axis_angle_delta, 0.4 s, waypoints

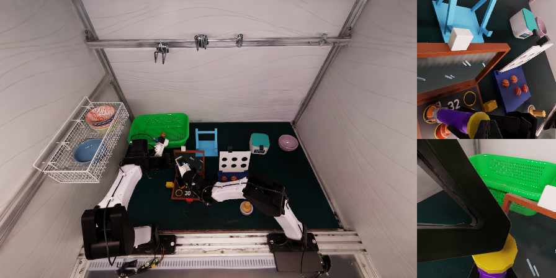R 314 203 132, 79 56 -26, 58 -81 -1, 21. L 314 212 194, 45 -69 -57, -31 -72 63, 0. Camera -129 57 874, 65 0 -76, -1 -100 -1

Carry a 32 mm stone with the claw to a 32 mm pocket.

right position: 0.0 0.0 -0.2; rotation: -0.79 0.62 0.04 0.4; gripper: 0.0
left position: 0.1 0.1 -0.9; rotation: 0.69 0.59 -0.42 0.1
